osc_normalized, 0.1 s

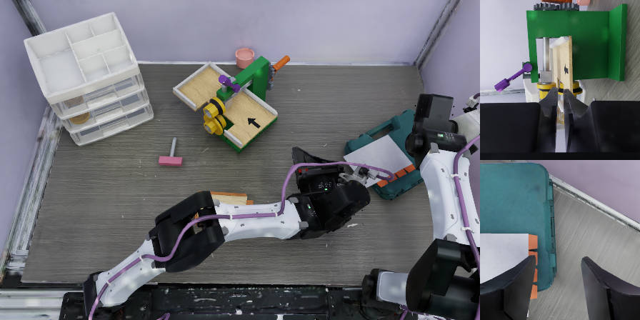R 289 -454 189, 33 -69 -65, -89 -46 4, 47. L 316 -141 177, 99 6 -14, -13 -8 -99, 6. Camera -153 4 980, 49 -1 -87, -1 -100 0

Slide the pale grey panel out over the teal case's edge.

[0.000, 0.000, 0.000, 0.000, 0.000, 0.000, -0.08, -0.037, -0.016, -0.009, -0.109, -0.001, 0.004, 0.18]
